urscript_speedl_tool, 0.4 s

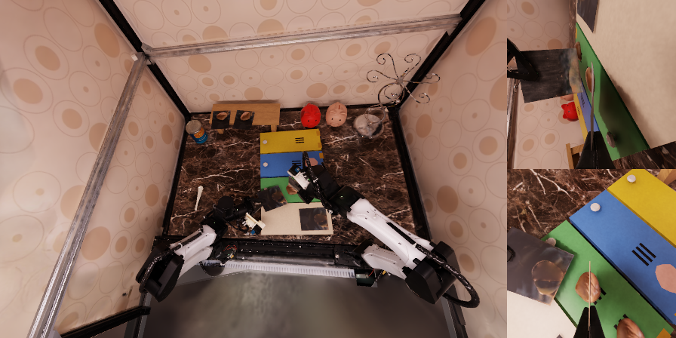R 72 802 255, -47 76 44, 69 0 73, 2. L -80 867 204, 85 35 39, -31 94 -15, 2. Camera 962, -13 92 38, 99 14 0

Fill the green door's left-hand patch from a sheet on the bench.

speedl(in_tool([-0.028, -0.003, 0.048, 0.01, -0.04, 0.00]), a=5) # right
rq_move(255) # right
speedl(in_tool([0.098, -0.033, -0.006, 0.00, 0.16, 0.07]), a=5) # left
rq_move(255) # left
